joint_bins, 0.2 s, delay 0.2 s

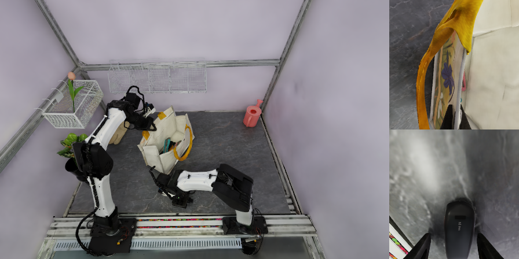R joints 68 106 65 -51 0 -8, 117 -16 17, -1 -2 -100, 97 -25 0, 56. L joints -11 119 119 -72 27 5, 439 144 190, 17 -50 -85, -37 -83 41, 5. Camera -124 -86 878, 63 1 -78, -1 -100 -2

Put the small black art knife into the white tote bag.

128 129 129 127 128 127 47 128 128 128 128 128 128 0
